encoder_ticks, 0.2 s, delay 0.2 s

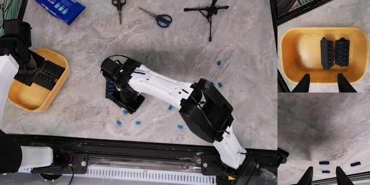R joints 55 127 98 -63 -17 89, 200 66 26, -24 14 -96, -56 -83 2, 37. L joints 7 87 71 -63 -17 -56, 295 387 140, 15 31 -94, 90 -44 0, 46. Camera -2 -5 845, 31 3 -95, 1 -100 -3
2673,3492,3163,1336,1860,3060,37,2127,3043,2856,1330,1860,1412,46

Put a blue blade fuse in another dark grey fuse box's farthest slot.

2673,3501,3150,1356,1861,3060,36,2127,3043,2856,1330,1860,1412,46
